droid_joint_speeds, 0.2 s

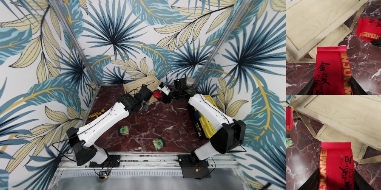R joints 18 95 86 -40 -29 -31, 393 -89 232, 39 63 -67, 85 -52 0, 51. L joints -47 91 94 -56 -21 -26, 322 49 265, 62 -16 -77, -26 -97 -1, 52. Camera -37 59 797, 62 -2 -78, -1 -100 2

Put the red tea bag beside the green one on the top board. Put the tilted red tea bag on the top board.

[0.05, 0.39, 0.61, 0.00, 0.46, 0.48, 0.51, 0.00, 0.90, 1.06, -0.51, -0.66, -0.99, 0.49]
